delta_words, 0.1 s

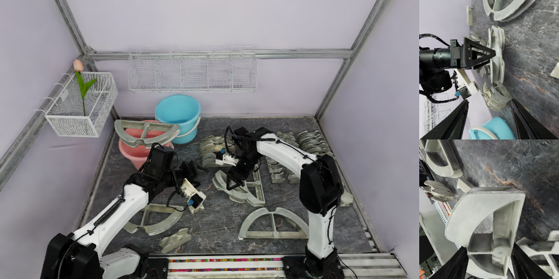R 90 758 397, -42 85 -32, 47 50 72, 59. L -29 683 385, 77 55 33, -47 83 -30, 65. Camera 864, 0 77 64, 100 0 0

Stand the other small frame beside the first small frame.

R left 14 up 9 away 4 tipnear 1 tipleft 3 close 41 L right 8 down 20 away 1 tipnear 3 tipleft 1 open 1
